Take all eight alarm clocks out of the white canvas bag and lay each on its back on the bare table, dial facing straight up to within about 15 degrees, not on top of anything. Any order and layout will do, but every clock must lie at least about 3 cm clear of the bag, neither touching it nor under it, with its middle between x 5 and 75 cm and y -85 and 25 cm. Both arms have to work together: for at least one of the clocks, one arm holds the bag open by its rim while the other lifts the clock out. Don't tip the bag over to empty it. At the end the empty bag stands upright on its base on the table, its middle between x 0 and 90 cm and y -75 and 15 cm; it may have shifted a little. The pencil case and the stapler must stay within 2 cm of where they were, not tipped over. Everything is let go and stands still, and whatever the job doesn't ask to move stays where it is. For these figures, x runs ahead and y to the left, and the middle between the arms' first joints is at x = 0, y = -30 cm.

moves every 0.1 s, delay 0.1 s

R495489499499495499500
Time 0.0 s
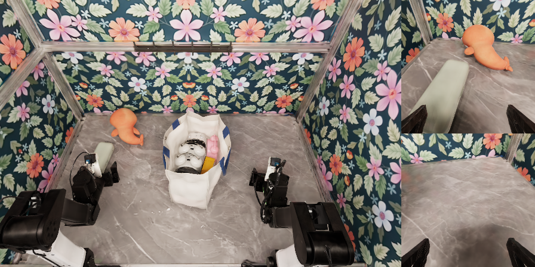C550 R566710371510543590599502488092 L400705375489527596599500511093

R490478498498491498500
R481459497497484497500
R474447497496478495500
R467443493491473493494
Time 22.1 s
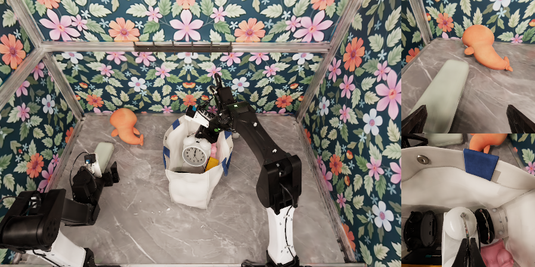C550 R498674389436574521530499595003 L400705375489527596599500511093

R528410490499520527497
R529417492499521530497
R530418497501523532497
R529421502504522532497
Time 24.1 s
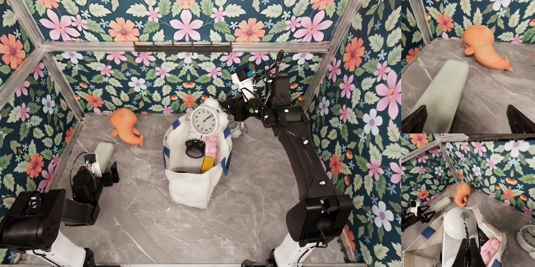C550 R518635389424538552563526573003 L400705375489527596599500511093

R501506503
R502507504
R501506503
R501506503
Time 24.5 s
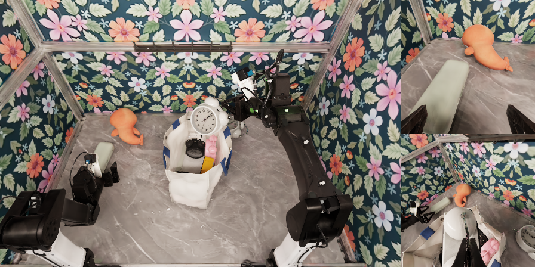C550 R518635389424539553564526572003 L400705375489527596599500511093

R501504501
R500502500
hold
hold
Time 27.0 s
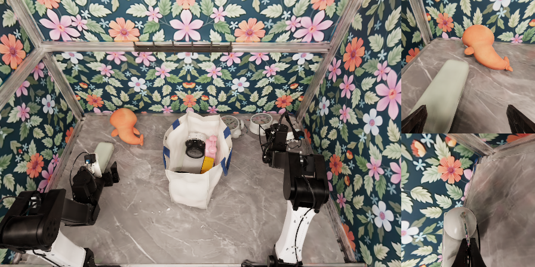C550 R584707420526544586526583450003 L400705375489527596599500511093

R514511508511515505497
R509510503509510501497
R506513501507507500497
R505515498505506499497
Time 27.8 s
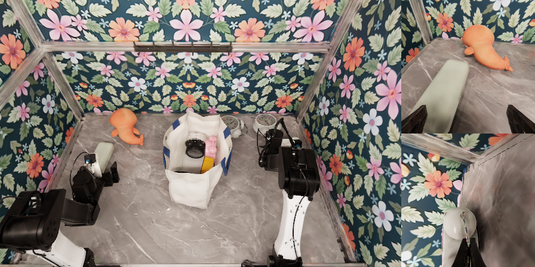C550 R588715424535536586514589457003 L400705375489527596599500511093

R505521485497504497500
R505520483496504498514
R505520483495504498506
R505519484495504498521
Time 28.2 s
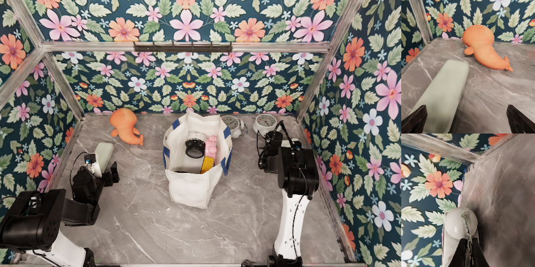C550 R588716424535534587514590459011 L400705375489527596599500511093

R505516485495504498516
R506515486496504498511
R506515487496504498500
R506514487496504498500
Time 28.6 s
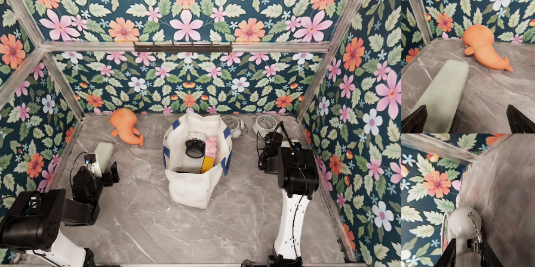C550 R587717423535535587514590458029 L400705375489527596599500511093

R505515487496504498500
R505513489496503498500
R504510492496502498500
R502509495496501499500
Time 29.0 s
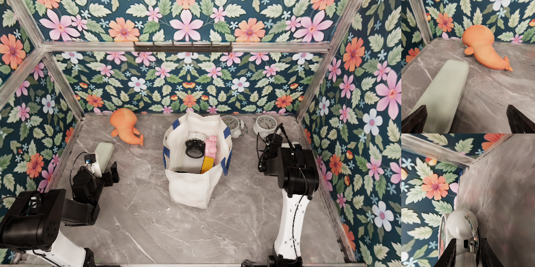C550 R589718421538535586513590458029 L400705375489527596599500511093

R500508497497500499500
R499507498
R499507498
R499507498
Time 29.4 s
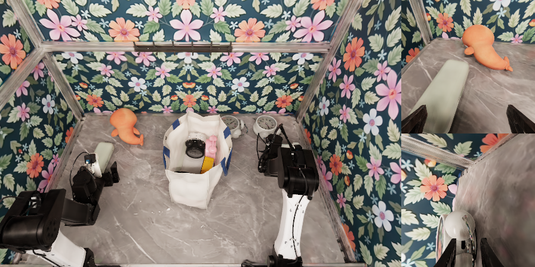C550 R589719420539535585514589456029 L400705375489527596599500511093

R499506499
R499505499
R499503500
hold
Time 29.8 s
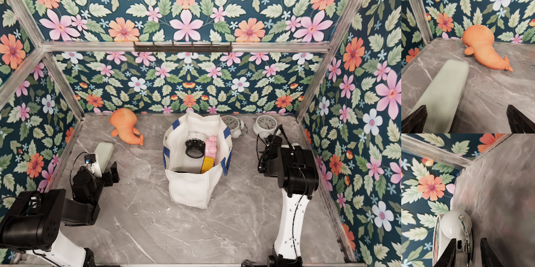C550 R589720420539536585514588456029 L400705375489527596599500511093

R496500494
R493500487
R490496480
R486489478
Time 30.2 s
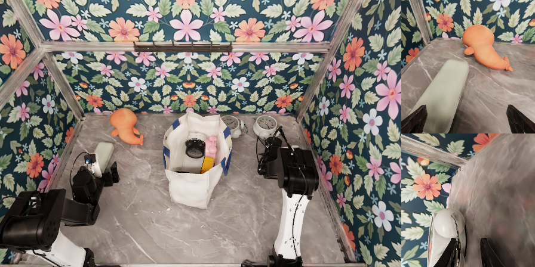C550 R589722417539537584514588454029 L400705375489527596599500511093

R485478476
R486467477
R485448481501495498500
R483431486503490496500
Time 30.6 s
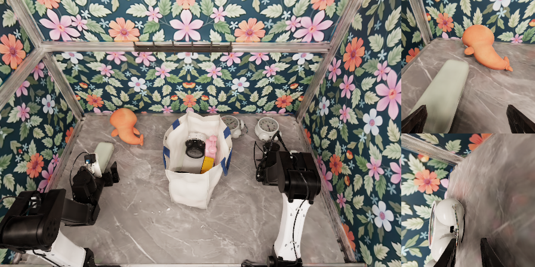C550 R584719408538540583516586451029 L400705375489527596599500511093

R471418487503478491500
R458417485501467487500
R445424482498459483500
R437430481497454481500
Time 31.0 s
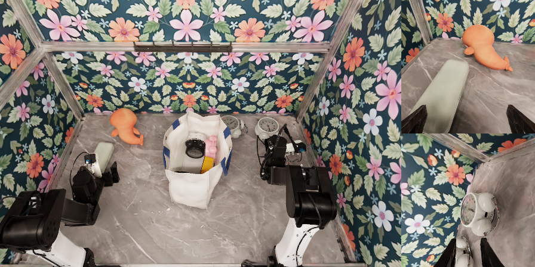C550 R577692403522533592535585461029 L400705375489527596599500511093

R430438479495452480500
R426442478494450479500
R424440479495450479500
R424438477497449479500
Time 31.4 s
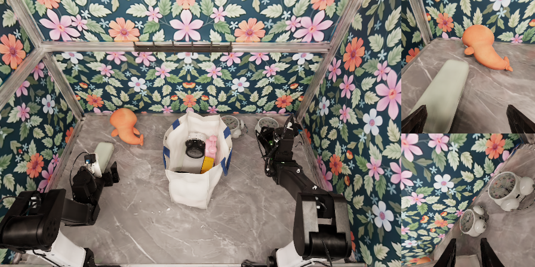C550 R561677398493536593561575475029 L400705375489527596599500511093

R423444473497449480500
R424450468496450480500
R423459465496450481500
R423467463495450481500
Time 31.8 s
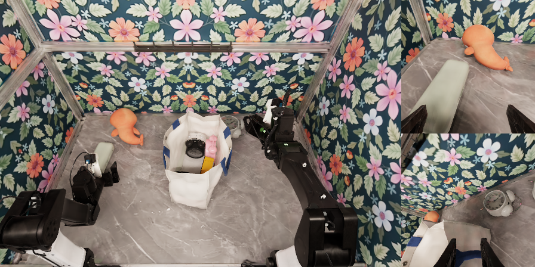C550 R540658394460543581580560508029 L400705375489527596599500511093

R423487462494450481500
R424503460492451481500
R426516456492451482500
R428521455493451483500
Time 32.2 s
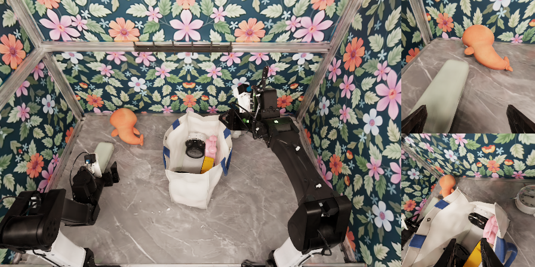C550 R516653388437556554578544545029 L400705375489527596599500511093

R434529454495451486495
R438535454496452488495
R452537457497457492500
R462534461498462495500
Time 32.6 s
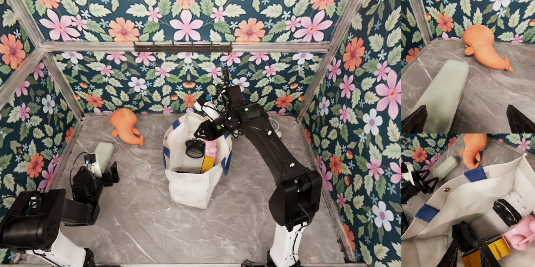C550 R495665378431570519557535574025 L400705375489527596599500511093

R472531465499467498500
R476527469500470500500
R478526470500472502500
R480526471499474503500
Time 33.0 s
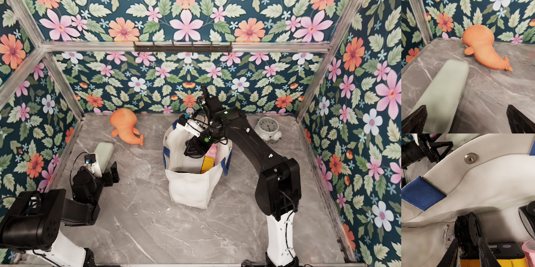C550 R487680370435576495533534588025 L400705375489527596599500511093

R486513477499481504500
R492503482498488505500
R495495486497494505500
R496492488496496505500
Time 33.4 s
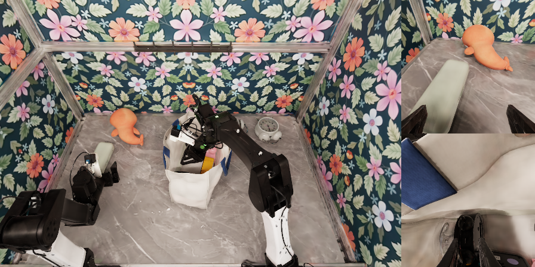C550 R484687366438577486518532593025 L400705375489527596599500511093

R496491489496497504500
R496491490496498504500
R496491491497499504500
R497493494498499503500
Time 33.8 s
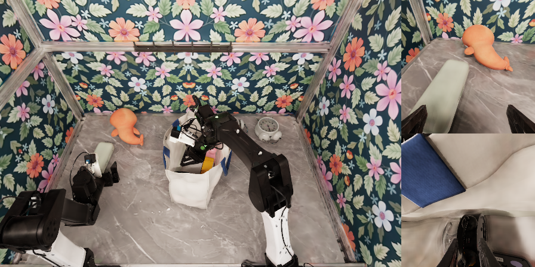C550 R483687365437576483516534593025 L400705375489527596599500511093

R498494496
R499495497
R499496499
R500496500
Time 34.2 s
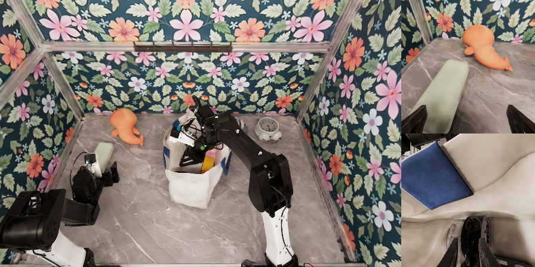C550 R483686364435574481514536592025 L400705375489527596599500511093

R500496501
R500496501
R500496501
R500497501
R500497501
R501497501
R501497501
R501498501
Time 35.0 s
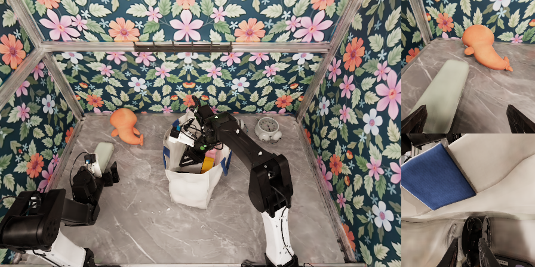C550 R483686363435574481514536592025 L400705375489527596599500511093

hold
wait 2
R500509497500501500500
R500518492500502500500
R500528489500503500500
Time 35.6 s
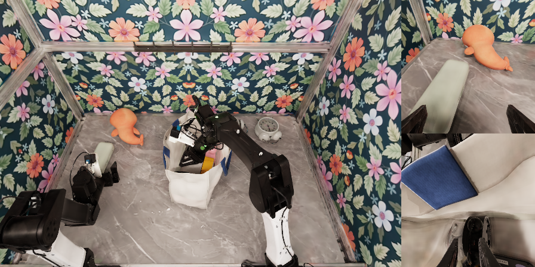C550 R483686362435574482514536592025 L400705375489527596599500511093

R499533489
R498532495
R498530498503502500500
R498520501503501500500
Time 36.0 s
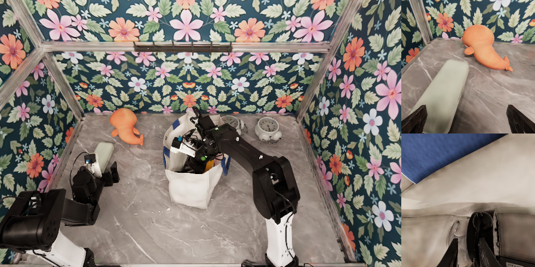C550 R484696357435574481516538591025 L400705375489527596599500511093

R498511503503501500500
R498505504503501500500
R499506503
R500506501
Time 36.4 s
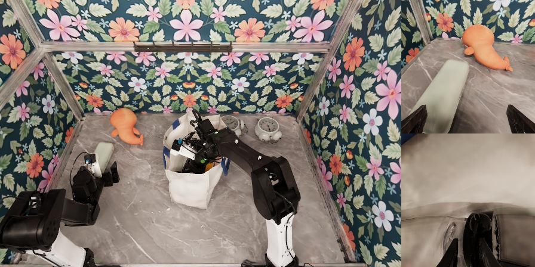C550 R483697358434573482516537592025 L400705375489527596599500511093

R501507500
R501507500
R501505500
R500502500
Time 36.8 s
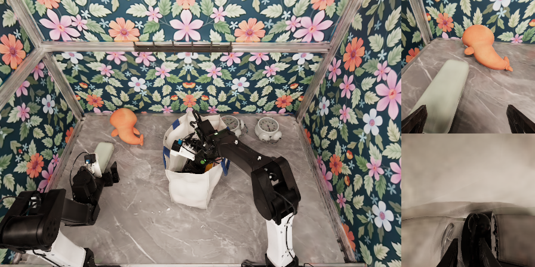C550 R483698358435574483517536592025 L400705375489527596599500511093

hold
hold
hold
hold
R501500500500500500475
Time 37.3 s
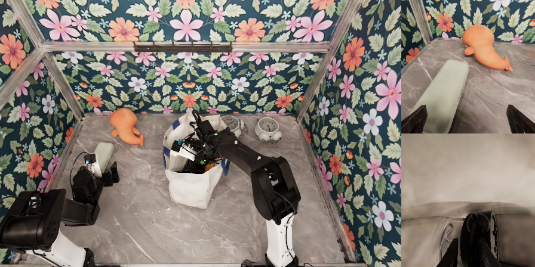C550 R483698358435574484517535592025 L400705375489527596599500511093

R501500500500500500475
R500500500500500500491
R501500498
R501491497
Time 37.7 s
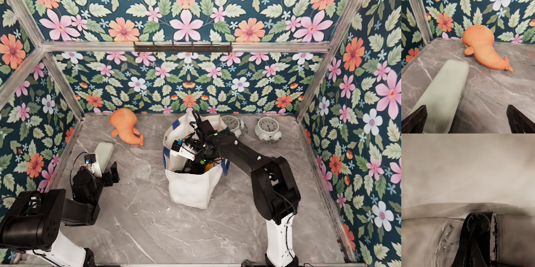C550 R483698358435574485517534592004 L400705375489527596599500511093

R501482497
R503470501500501502496
R504458506503502505496
R509449512505504508496
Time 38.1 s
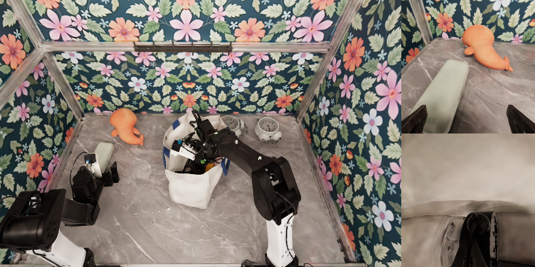C550 R484696357436575484518535592004 L400705375489527596599500511093

R513445517506505510496
R518441522507507511496
R520439523507508512496
R520435521507509513496
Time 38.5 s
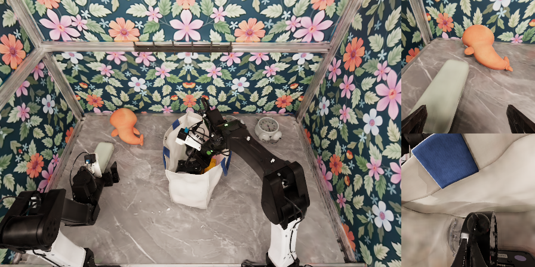C550 R488683362431572492522531593004 L400705375489527596599500511093

R520431519507510513496
R520428518506511513496
R520426517506512513496
R520426516505513512496
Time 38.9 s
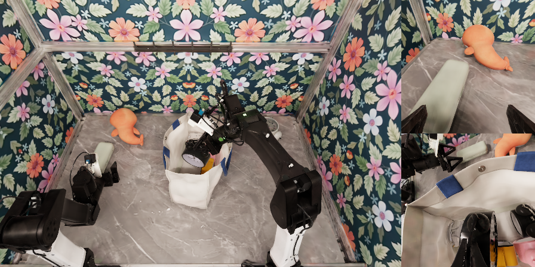C550 R496666369425565506531527591004 L400705375489527596599500511093

R521427515504513512496
R521433514503513511496
R521440512502512510496
R514459507501508508496
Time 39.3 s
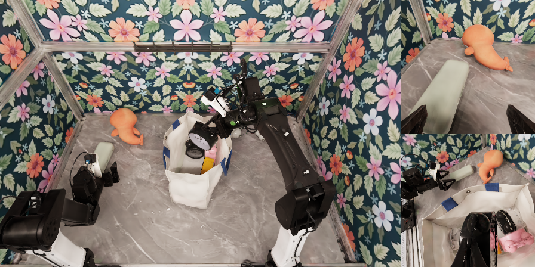C550 R504645375421558522544526586004 L400705375489527596599500511093

R506474503501504506496
R500486501500501505496
R499489501502500504496
R499488502503499504496
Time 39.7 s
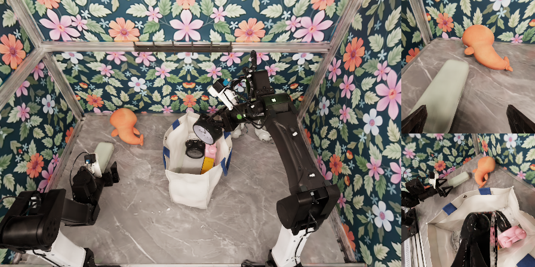C550 R506641375421557525547529583004 L400705375489527596599500511093

R498488502504498504496
R498488502504498503496
R499489503504499502496
R499491504504500502496
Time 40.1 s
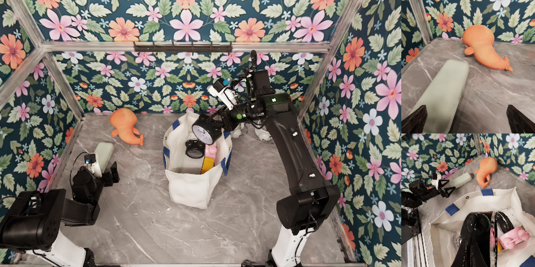C550 R506640374420555524545530584004 L400705375489527596599500511093

R500496504
R500500503
R501502502
R501503501
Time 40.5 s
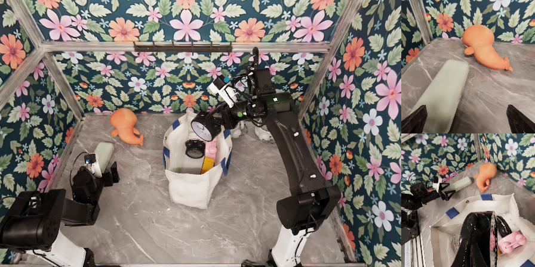C550 R506637375419553525545528585004 L400705375489527596599500511093

R501503500
R500503499
R500504499
R500503499
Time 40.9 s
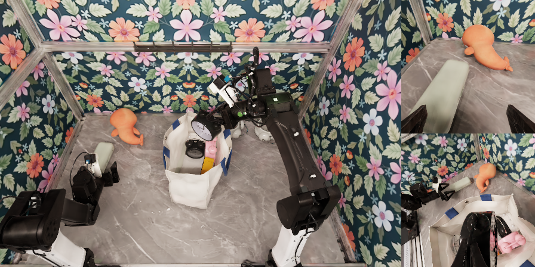C550 R506638376419553525545528585004 L400705375489527596599500511093

hold
hold
R500498499
hold
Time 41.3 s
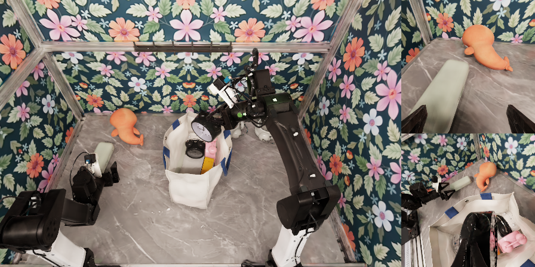C550 R506638376419553525545529585004 L400705375489527596599500511093

hold
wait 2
R510486505500505501496 L507492500498501500500
R519473510500510503496 L514483499496502500500
R541459519498520505496 L526470499494504500500
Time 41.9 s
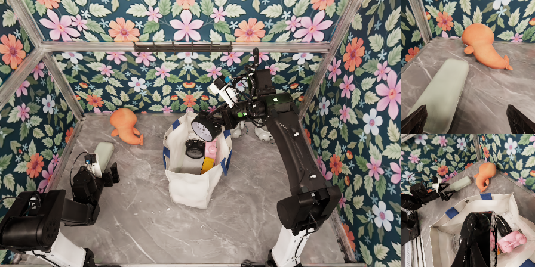C550 R507636376419552527546529584004 L401704374490528595599500510093

R559457526496528506496 L531461500492504500500
R573484532489534507496 L536463497486504499500
R579513536483537507496 L537470493481504499500
R572551535479536508496 L541472489477504500500
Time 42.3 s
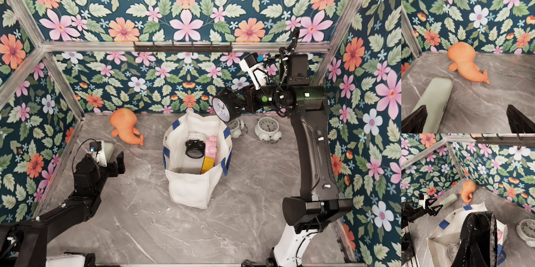C550 R525621382425545549565531569004 L413685377498527596600500502093

R564566532481535508496 L544472487474504501500
R550574526486532509496 L548469486473504501494
R541569526491530508496 L548466485473504502494
R534569526494529508496 L550472484472504503493
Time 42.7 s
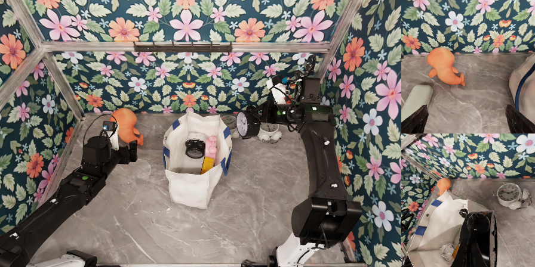C550 R545646388440555558579552532004 L432666378509540591600498491089

R531569528495529508496 L552480484471504505500
R529572526496529508496 L557490483470504506495
R528573525496529508496 L560495484471504506500
R524564524497527507496 L562507484472504507495
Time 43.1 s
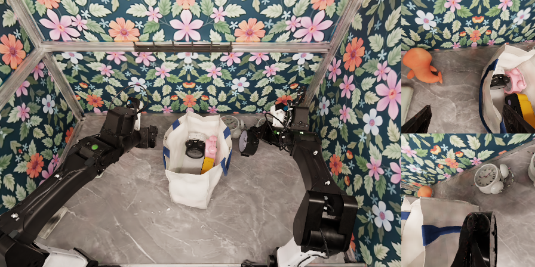C550 R551674390451560563579562503004 L455651378518556580598495481082

R521557524498524507496 L562516484472504508500
R517547523500517504496 L559534483472505508494
R512542518502511502496 L558547482472505507500
R513530513503507499496 L547564480472506506494
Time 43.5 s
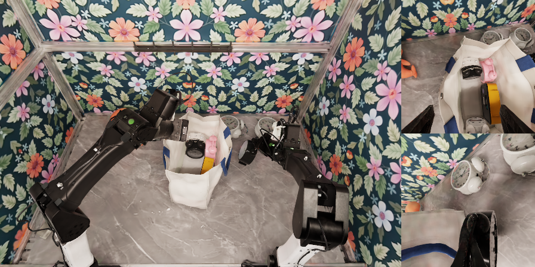C550 R555693393459561568573567484004 L480652378523572565596493473075

R516522509503505498496 L541570480473506505500
R523515506502504498507 L530567481477505503495
R529514503501504498500 L526556485481504501500
R531518499 L524550487484504499500
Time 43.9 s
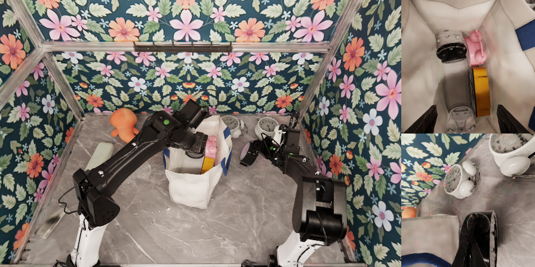C550 R559697395463559572571568482005 L494672375523587544595491469069

R529522496 L524551489485504499500
R527528494 L524554490486504499500
R525531494 L523554490486504500500
R522535494498497499500 L516539491490503500500
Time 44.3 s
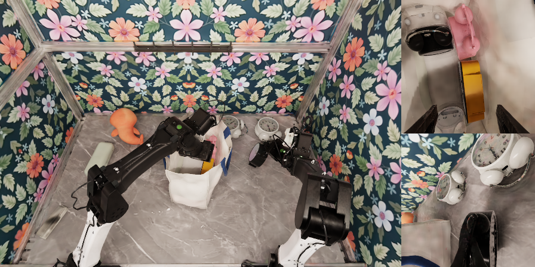C550 R569699394465557574571568481005 L501686372526591532593485467068

R522543493496498498500 L510523493494502500500
R521551491494500498500 L505511495496500500500
R520560489492501497500 L503507496
R513567488490501498500 L501507495
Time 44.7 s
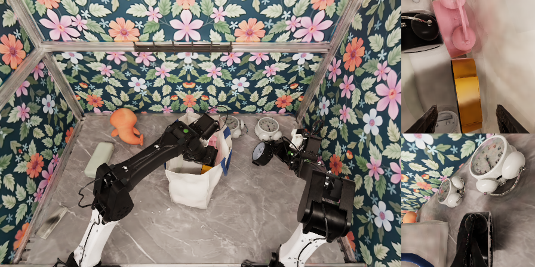C550 R576700395462551578571570489005 L504692372527592527592483466068

R507572486487501498500 L501507496
R500572484485500500500 L501507496
R497570481484500501500 L500506496
R498556482486500501500 L499504497
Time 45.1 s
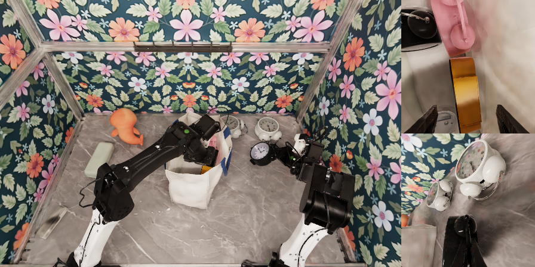C550 R580709395465552578572569487004 L504693371527593526592482466068

R501541485489500500500 L498500498
R504533485490500499515 L498499499
R505531483490500499515 L498498500
R507528477490500500520 L499498500
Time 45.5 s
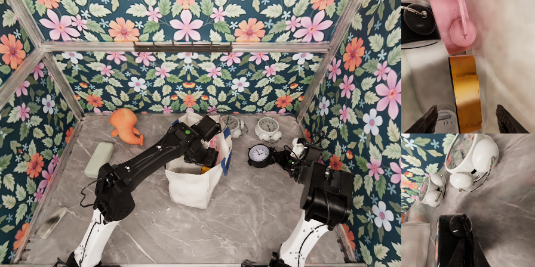C550 R580714393464554576571568485014 L504694371526593525593483467068

R509523473491500500511 L500498501
R508511469493500500507
R506498468495499500500
R502476478497498500500
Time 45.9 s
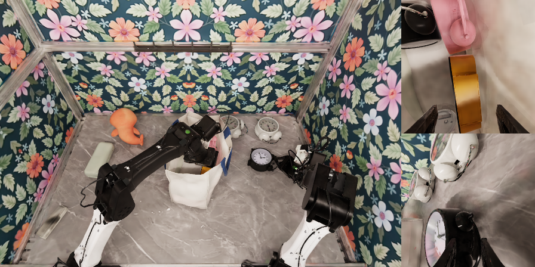C550 R584717387466558573571567480030 L504694371526593525593483467068

R499464487497497500500
R496462491495497501500
R496461493494498501500
R496478492494499502500
